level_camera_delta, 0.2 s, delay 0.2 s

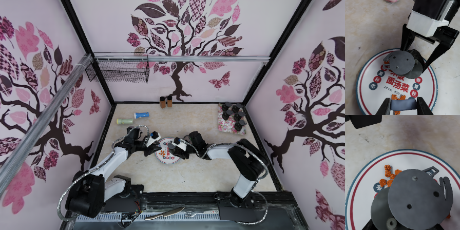R 29 840 391, -80 57 19, 24 2 97, 55. L -77 769 384, 81 53 25, 33 -6 -94, 29. Camera 903, 1 78 63, 100 -1 0

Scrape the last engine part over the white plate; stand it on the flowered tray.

R562472512501531501459 L477521512498514529471
